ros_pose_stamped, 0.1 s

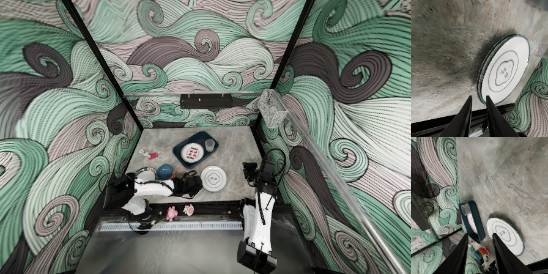R 212 -307 202, 75 19 -63, -62 -15 -77, 41. L 144 -29 53, 33 -45 -83, 49 -67 55, 26. Camera -135 -70 894, 65 0 -76, -1 -100 -1
right_pose: {position: {x: 0.2120, y: -0.3074, z: 0.2020}, orientation: {x: -0.713, y: 0.556, z: -0.261, w: 0.339}}
right_gripper: {position: 0.0412}
left_pose: {position: {x: 0.1442, y: -0.0287, z: 0.0526}, orientation: {x: 0.910, y: 0.297, z: 0.091, w: 0.275}}
left_gripper: {position: 0.0258}

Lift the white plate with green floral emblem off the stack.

right_pose: {position: {x: 0.2122, y: -0.3074, z: 0.2018}, orientation: {x: -0.713, y: 0.556, z: -0.260, w: 0.339}}
right_gripper: {position: 0.0414}
left_pose: {position: {x: 0.1460, y: -0.0314, z: 0.0478}, orientation: {x: 0.910, y: 0.296, z: 0.091, w: 0.277}}
left_gripper: {position: 0.0260}
